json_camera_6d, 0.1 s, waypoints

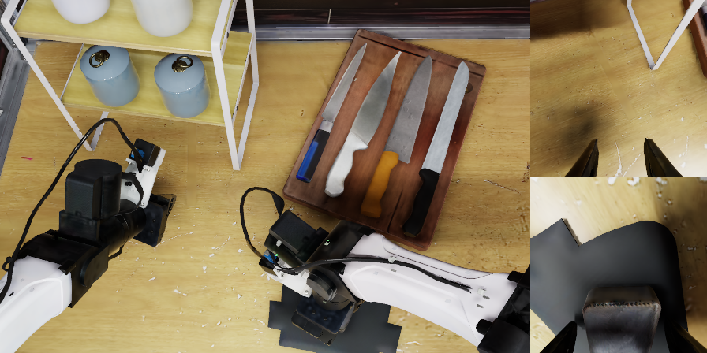R 100 202 825, 5 45 89, 51 -78 37, 76. L -170 32 836, 30 -29 91, 92 34 -20, 38. Camera 855, -4 -44 -90
{"right": {"position": [0.100, 0.202, 0.825], "rotation": [-0.861, -0.435, 0.263, 0.506, -0.780, 0.367], "gripper": 0.076}, "left": {"position": [-0.170, 0.032, 0.836], "rotation": [0.249, -0.896, -0.368, 0.919, 0.338, -0.201], "gripper": 0.038}}

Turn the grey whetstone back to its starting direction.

{"right": {"position": [0.101, 0.202, 0.824], "rotation": [-0.862, -0.432, 0.264, 0.505, -0.780, 0.370], "gripper": 0.008}, "left": {"position": [-0.170, 0.032, 0.835], "rotation": [0.248, -0.899, -0.361, 0.919, 0.336, -0.206], "gripper": 0.039}}
